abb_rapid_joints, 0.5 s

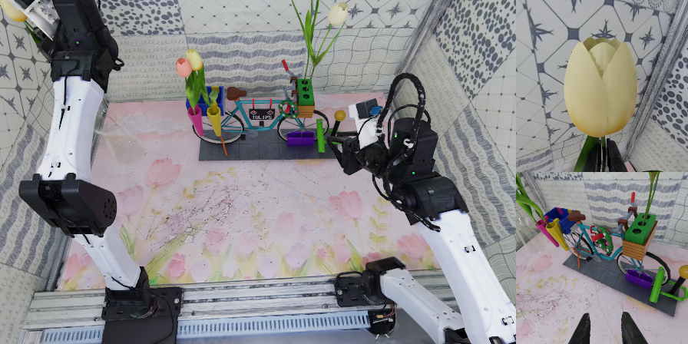R joints 9 47 54 -30 -20 1, 284 -194 318, 78 50 -38, 48 -87 -16, 22. L joints -4 108 125 -27 -65 -18, 482 440 473, 46 88 -10, 88 -45 14, 4. Camera -117 2 858, 51 -2 -86, -5 -100 -1
T_ROB_R: MoveAbsJ [8.6,47.4,54.2,-29.6,-20.5,0.8], vmax, fine, tool0;
T_ROB_R: g_MoveTo 22.3;
T_ROB_L: MoveAbsJ [-3.5,108.2,124.8,-26.5,-64.8,-17.6], vmax, fine, tool0;
T_ROB_L: g_MoveTo 3.8;

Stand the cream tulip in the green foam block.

T_ROB_R: MoveAbsJ [12.8,46.4,49.5,-21.4,-23.0,1.4], vmax, fine, tool0;
T_ROB_L: MoveAbsJ [-8.2,97.8,108.8,-20.7,-62.3,-15.9], vmax, fine, tool0;
T_ROB_L: g_MoveTo 0.1;
